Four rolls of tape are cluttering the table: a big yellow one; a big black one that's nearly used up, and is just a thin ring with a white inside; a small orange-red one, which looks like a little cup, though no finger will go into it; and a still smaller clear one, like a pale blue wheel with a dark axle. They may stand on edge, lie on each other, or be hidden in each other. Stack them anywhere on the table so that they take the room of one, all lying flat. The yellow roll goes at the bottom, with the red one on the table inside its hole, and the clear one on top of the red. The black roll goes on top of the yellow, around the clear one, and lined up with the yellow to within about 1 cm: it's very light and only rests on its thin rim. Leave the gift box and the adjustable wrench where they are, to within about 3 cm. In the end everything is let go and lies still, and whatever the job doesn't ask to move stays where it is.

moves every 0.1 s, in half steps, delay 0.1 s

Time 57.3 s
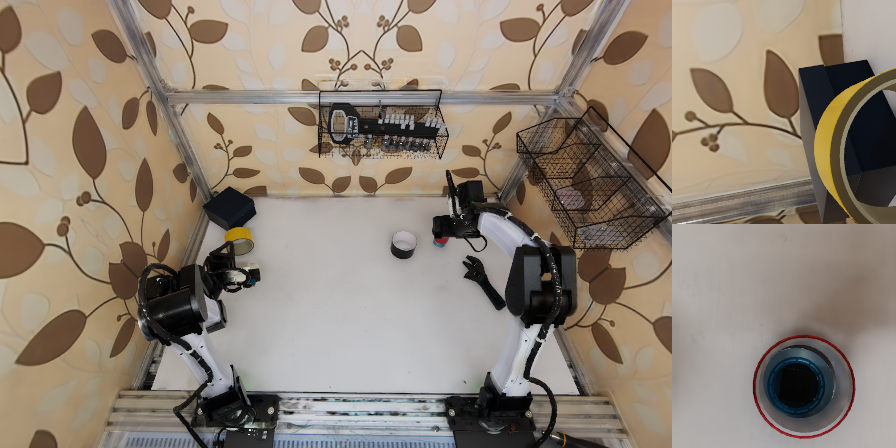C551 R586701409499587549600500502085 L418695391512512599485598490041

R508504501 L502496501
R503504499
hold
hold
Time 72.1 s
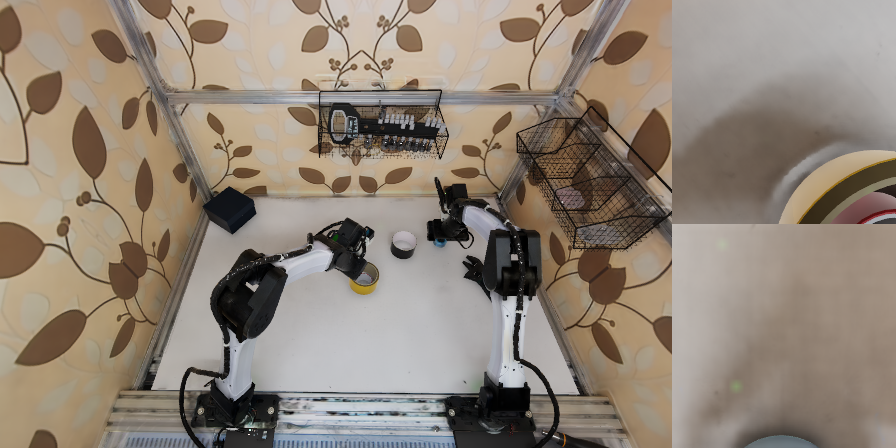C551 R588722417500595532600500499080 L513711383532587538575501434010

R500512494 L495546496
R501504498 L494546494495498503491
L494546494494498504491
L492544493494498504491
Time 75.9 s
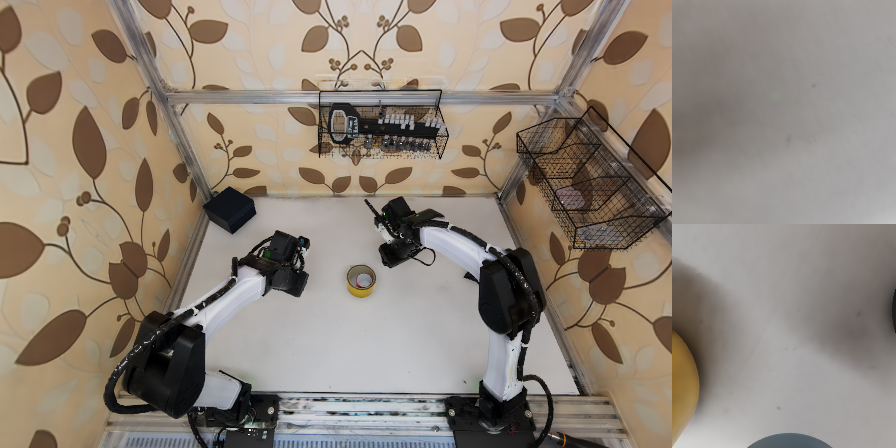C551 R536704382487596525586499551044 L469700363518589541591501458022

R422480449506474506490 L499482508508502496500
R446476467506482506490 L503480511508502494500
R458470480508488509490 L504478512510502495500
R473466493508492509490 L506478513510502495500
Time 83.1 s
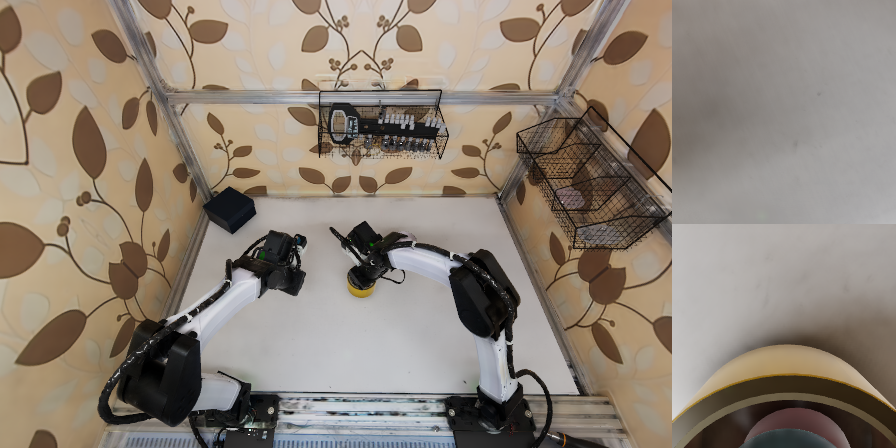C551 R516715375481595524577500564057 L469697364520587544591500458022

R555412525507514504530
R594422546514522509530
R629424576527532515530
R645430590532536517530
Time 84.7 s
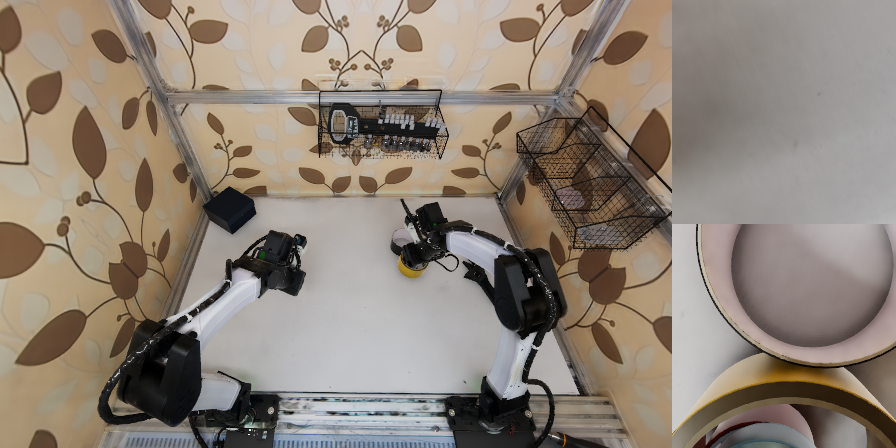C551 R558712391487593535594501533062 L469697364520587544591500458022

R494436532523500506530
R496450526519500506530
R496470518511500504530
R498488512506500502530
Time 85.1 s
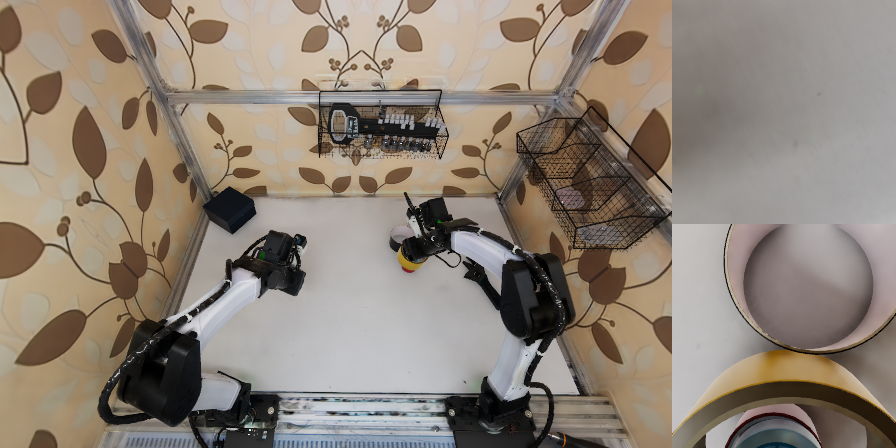C551 R558704394484588544594500533062 L469697364520587544591500458022

R498496506502500501530
R498498506500500500530
R499498504500500500530
R497500503500500500530
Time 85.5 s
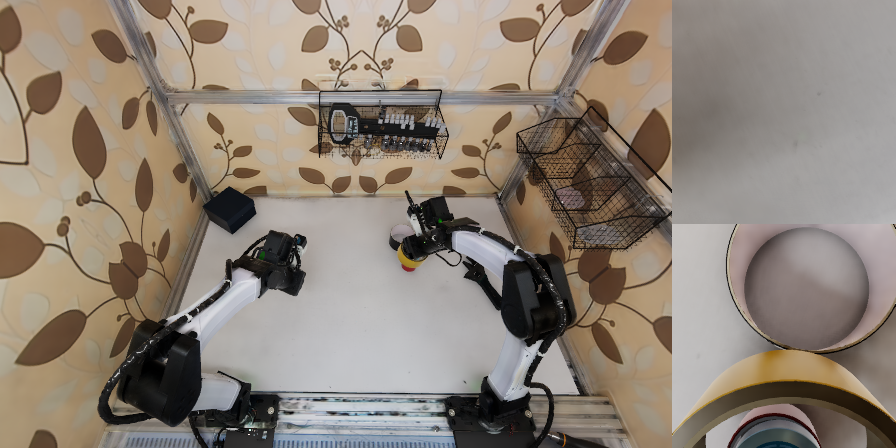C551 R557703395484588545594500533062 L469697364520587544591500458022

R499506497498500499530
R499508496498500499530
R499508496498500499530
R501508496498500499530
R501508496498500499530
R499508496498500499530
R501508496498500499530
R501508496498500499530
R501508496498500499530
R501508496498500499530
R501508496498500499530
R499504496492500497530
R498500493487500496530
R498496493481500494530
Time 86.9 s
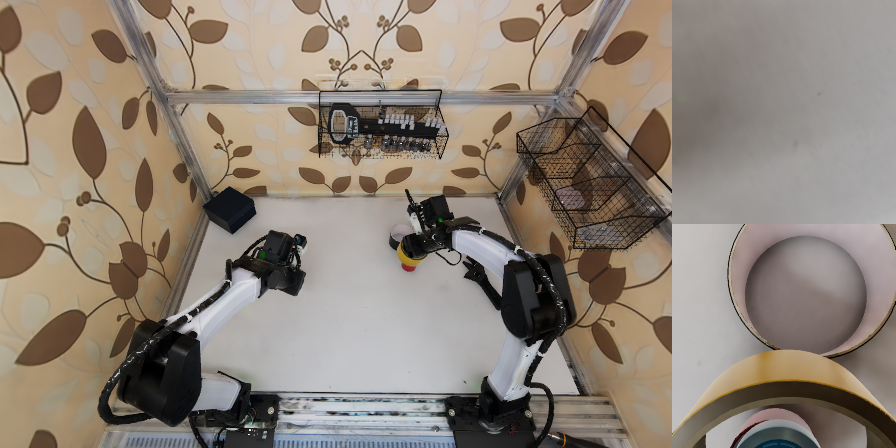C551 R557703395484588545594500533062 L469697364520587544591500458022

R500492494477500492530
R501494490474500489530
R502498482472500489530
R503518478474502489530
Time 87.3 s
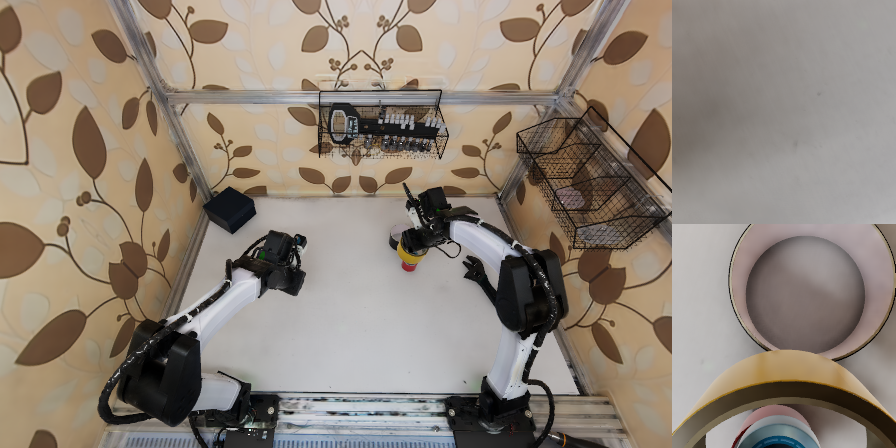C551 R557700397486591539594501533062 L469697364520587544591500458022

R502534475478500491530
R502554475484500492530
R500564481487500494530
R501572484491500495530
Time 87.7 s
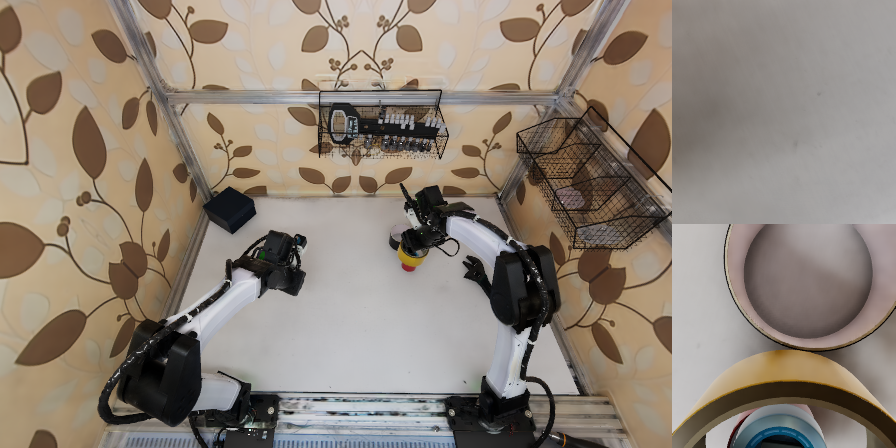C551 R557703396488594533594501534062 L469697364520587544591500458022

R499576489493500496530
R497562495495500496530
R498546499497500497530
R497528501499500497530
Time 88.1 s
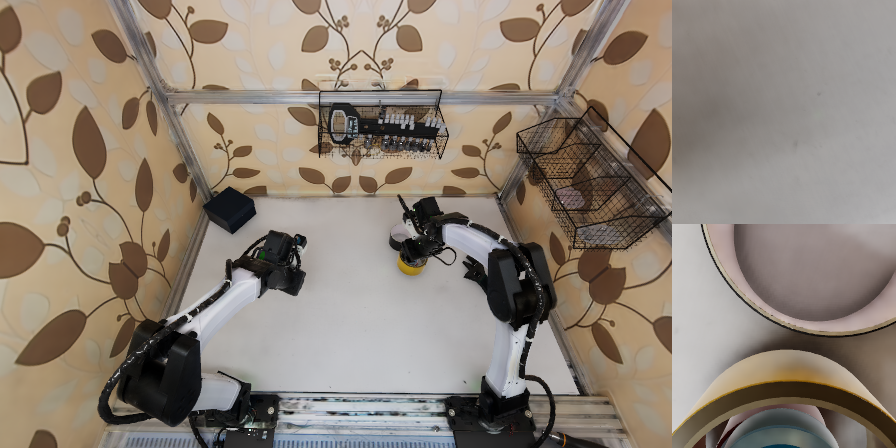C551 R558713394488595530594501534062 L469697364520587544591500458022

R499520497499500497530
R498518493495500496530
R499518491495500496530
R499516489493500496530
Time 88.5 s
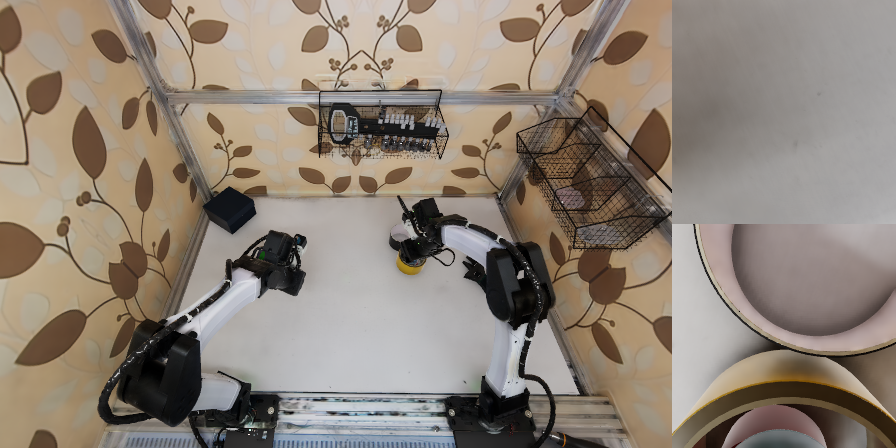C551 R557713395488594532594501534062 L469697364520587544591500458022

R499516489493500496530
R499516489493500496530
R501516490494500498530
R501516490494500498530
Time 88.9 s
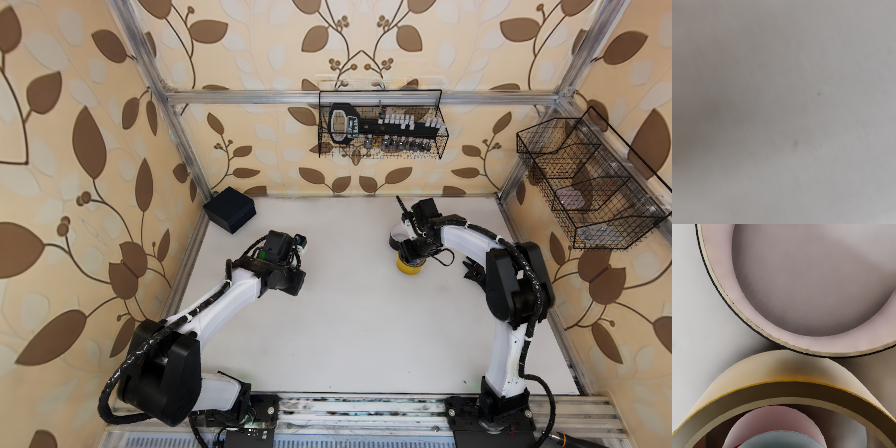C551 R557714395489594532594499534062 L469697364520587544591500458022

R501514490494502498530
R501514490494502498530
R501510492494502500493
R502506494494500500493
R502506494494500500494
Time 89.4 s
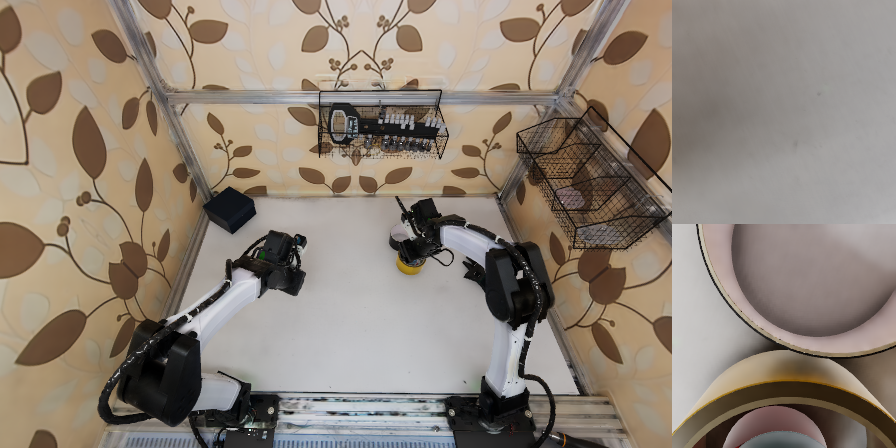C551 R557715395490595531594499534057 L469697364520587544591500458022

R501494496
R501476496
R501462496
R501440496
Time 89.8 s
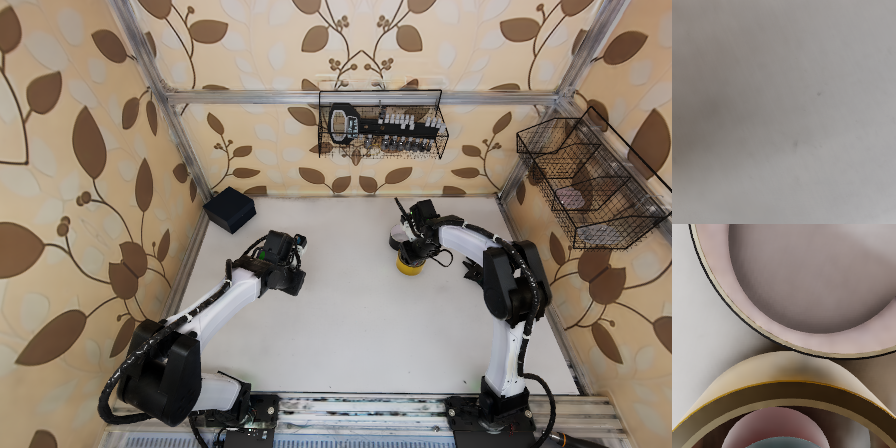C551 R557715394490595530594499534056 L469697364520587544591500458022

R500418500
R501416517511500506500
R505418529520500509500
R510432539528500511537
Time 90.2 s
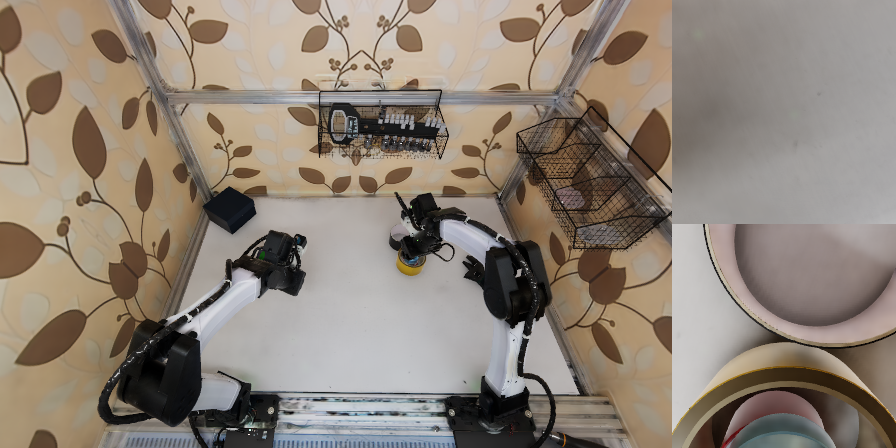C551 R557711395491596528594499534056 L469697364520587544591500458022

R510438552535500514537
R510438552535500514519
R510440546534500513500
R505438535528498509500
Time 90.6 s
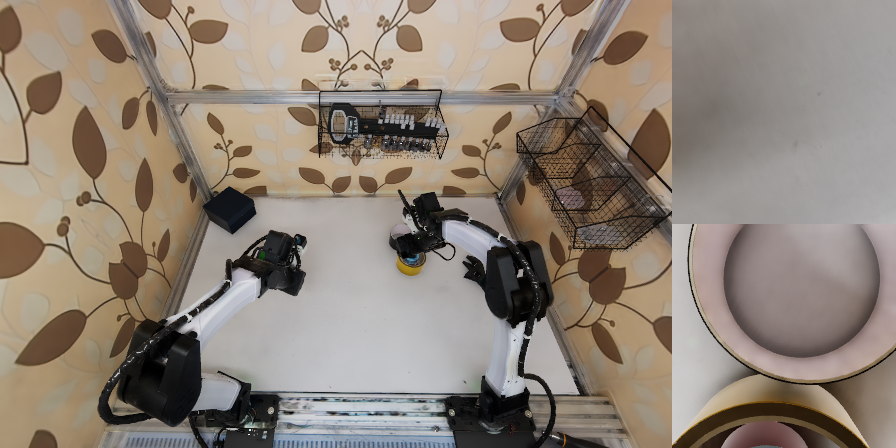C551 R558710399488593534594500533093 L469697364520587544591500458022

R502438526525498508500
R503438522521498507500
R504438518519498506500
R503438516519498506500
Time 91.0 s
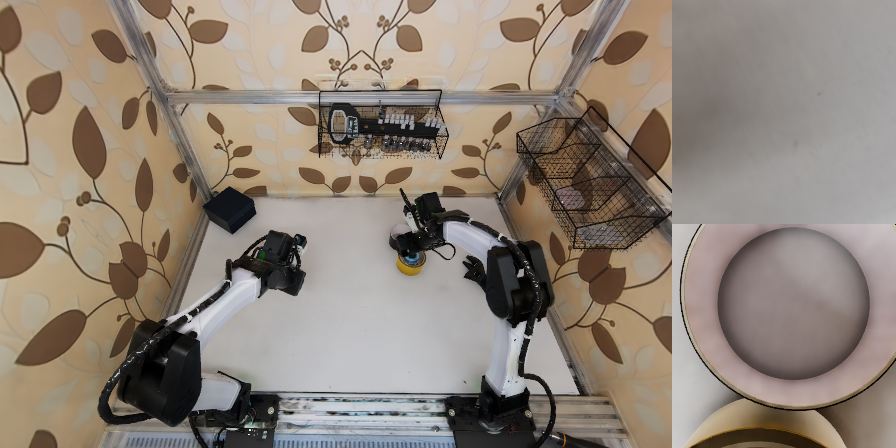C551 R558710401487592537594500533093 L469697364520587544591500458022

R505438516519498506500
R504446514517500506500
R503462509511500504500
R501486504
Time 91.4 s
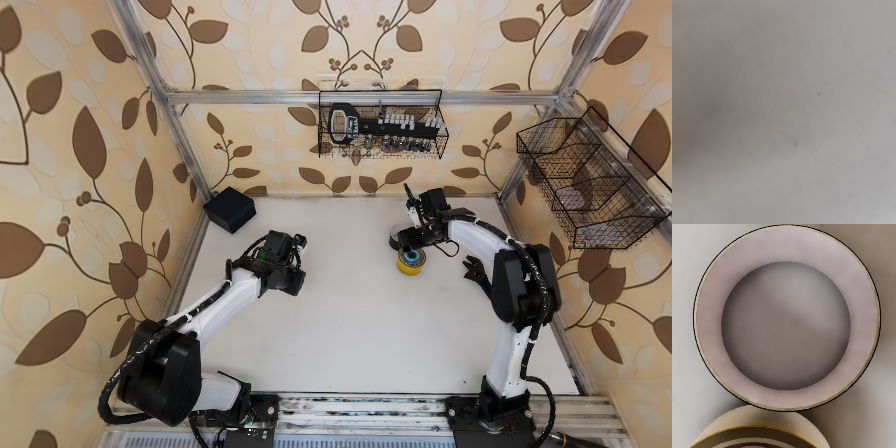C551 R558703402484588544594500533093 L469697364520587544591500458022

hold
R501508498
R501508498
R501508498
R501508498
R501506498
R501506498
R501506498
R501506498
R501506498
R501506498
R501506498
R501506498
R501506498
R501506498
R501506498
R497520508
R495534515
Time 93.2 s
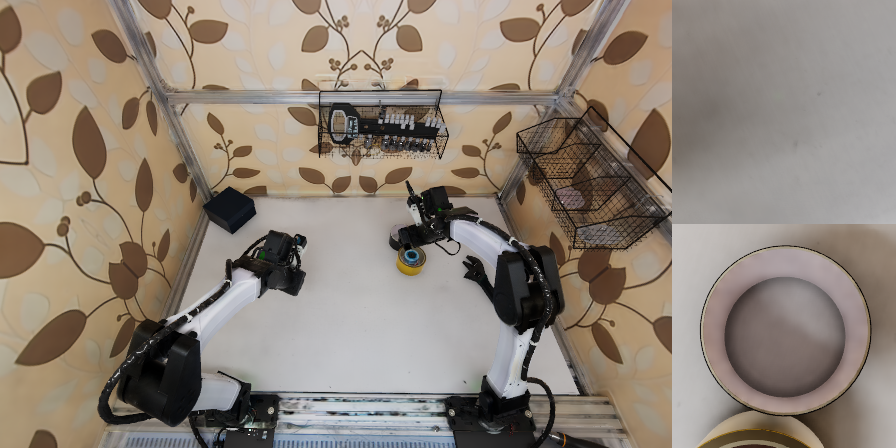C551 R558702403484588545594500534093 L469697364520587544591500458022

R490554530
R487558544
R483546558508500503500
R480526567512500502500
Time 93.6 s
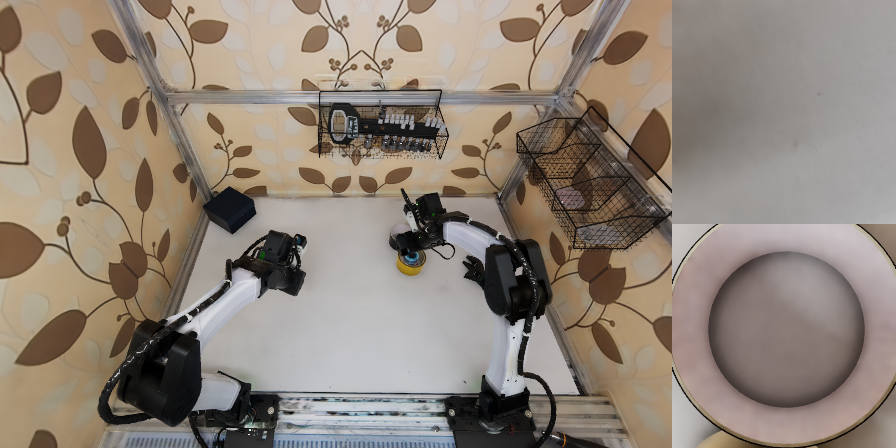C551 R558713404484590541594501534093 L469697364520587544591500458022

R481524563509500499500
R482518561509500499500
R485508552509500499500
R487498544508500501500
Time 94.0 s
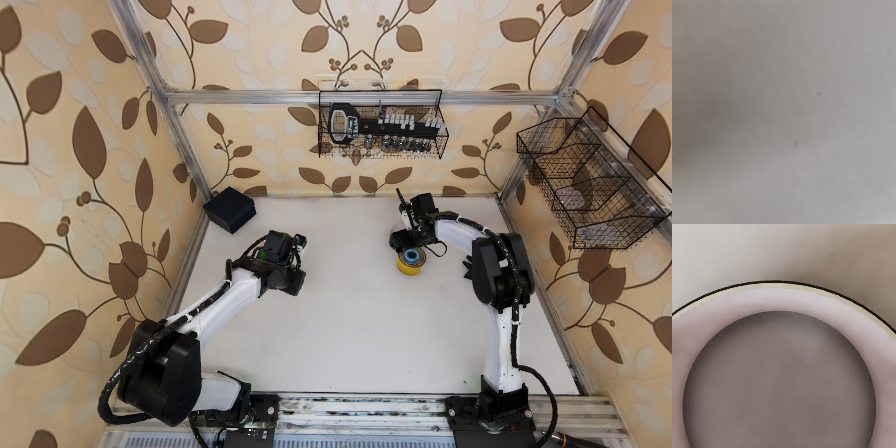C551 R556721412484590541594501533093 L469697364520587544591500458022

R489488532508500501500
R491482527508500501500
R493480521508500501500
R494480519508500501500
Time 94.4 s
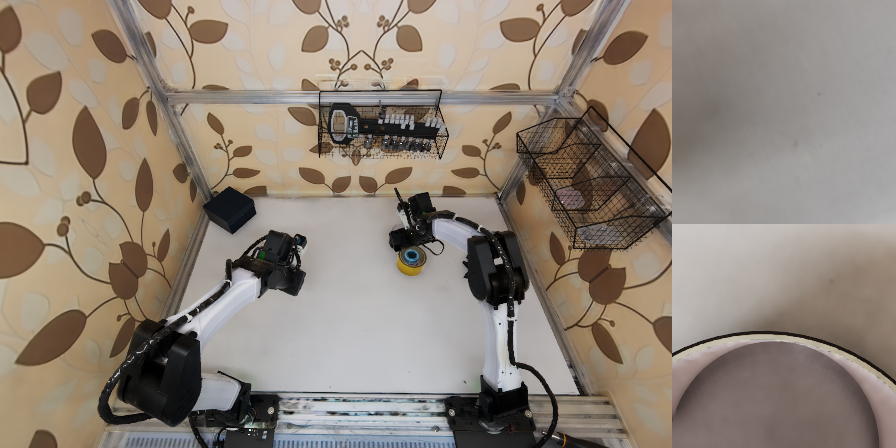C551 R555721414484590542594501533093 L469697364520587544591500458022

R494482519508500501500
R494482519508500501500
R494482519508500501500
R496488513506500500500
R496494507
R497498503
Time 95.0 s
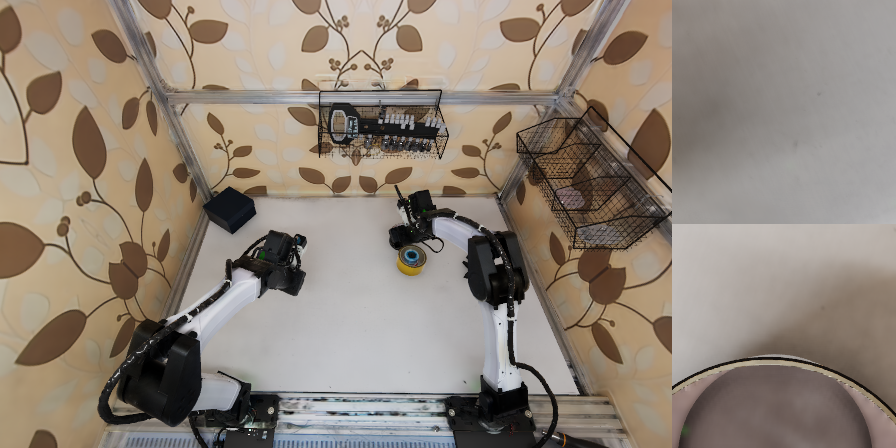C551 R555719416484588544594501533093 L469697364520587544591500458022

R496500501
R496500501
hold
hold
hold
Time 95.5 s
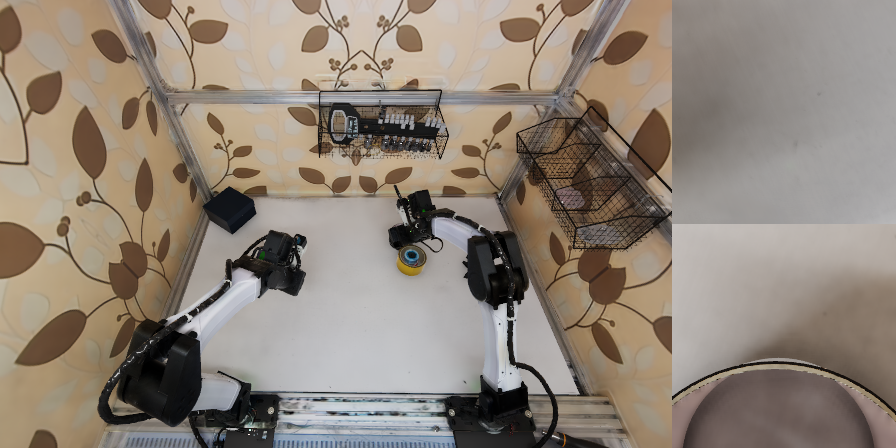C551 R555719417484588545594500533093 L469697364520587544591500458022

hold
hold
R500500500500500500460
R500500500500500500460
R500500500500500500460
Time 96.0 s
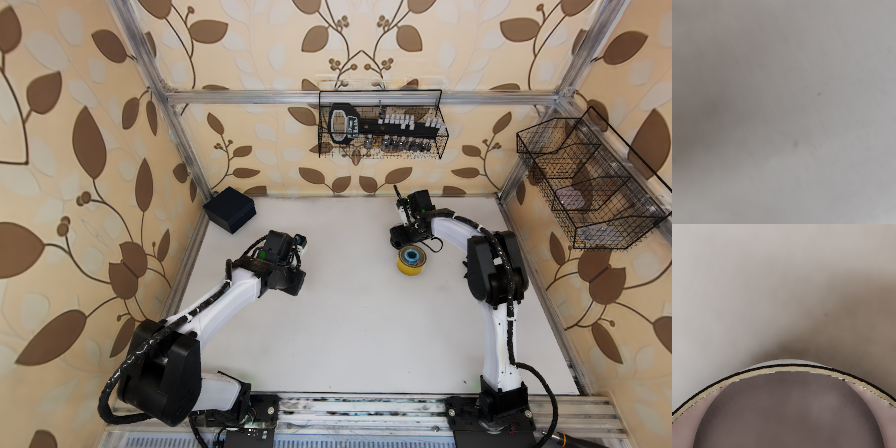C551 R554719417484588545594500533080 L469697364520587544591500458022

R500500500500500500460
R500500500500500500460
R500480500
R500460500
R502428494
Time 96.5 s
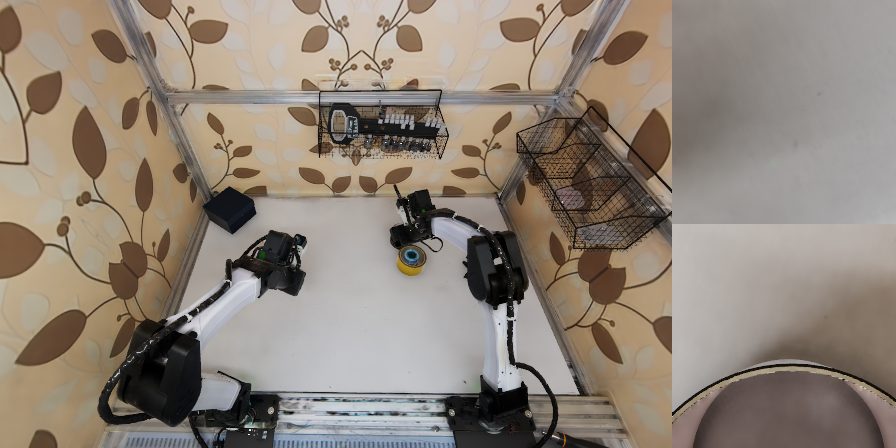C551 R554718417484588545594500533080 L469697364520587544591500458022

R503402484
R509364461
R513328443
R519304418
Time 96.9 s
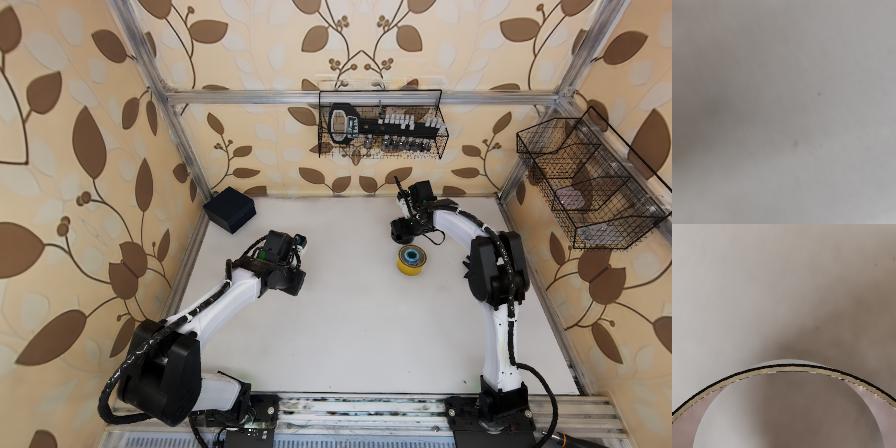C551 R555709417484589544594500533080 L469697364520587544591500458022

R523300400
R529352360
R535406330
R534500341490500499490
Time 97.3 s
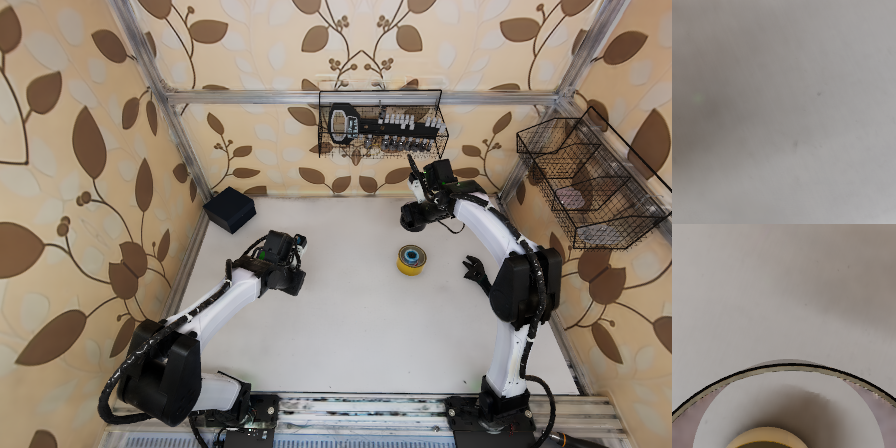C551 R558679401483586548594500534080 L469697364520587544591500458022

R527566374490500499490
R517592423494502498490
R510586457
R504542482509502503490
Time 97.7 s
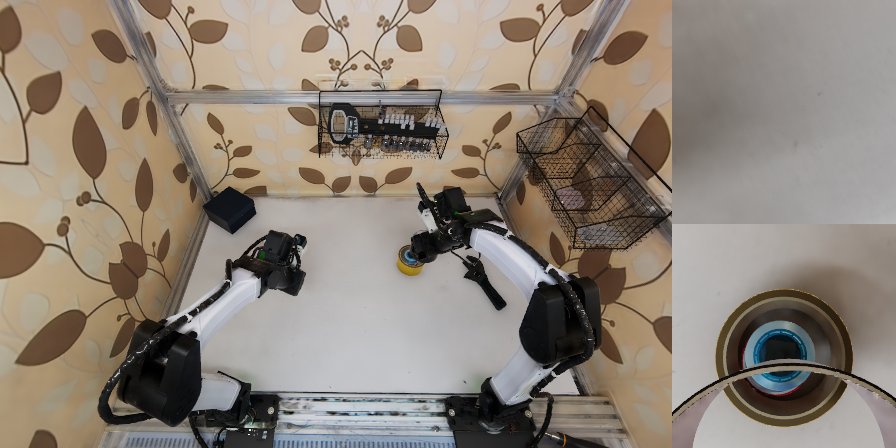C551 R562691384485591540594500534080 L469697364520587544591500458022

R502506494515502505490
R500484500515502505490
R501478498513502504490
R502484494508502503490
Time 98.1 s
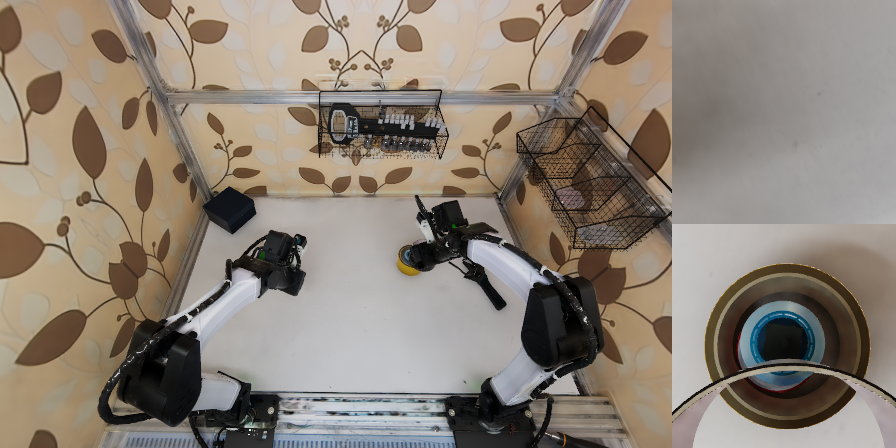C551 R562696383485589542594500534080 L469697364520587544591500458022

R504488489
R504490487
R504490487
R503490491
